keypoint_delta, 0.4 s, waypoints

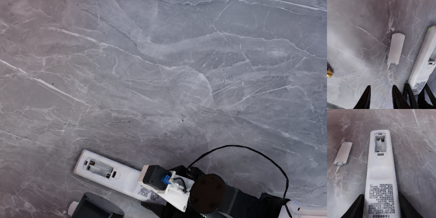R -17 752 97, -76 59 28, 37 4 93, 48. L -115 709 8, 4 97 24, 24 -24 94, 33. Camera 768, 0 95 32, 100 0 0

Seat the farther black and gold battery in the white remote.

R500500500516502541484498459 L500498459452514470452494458
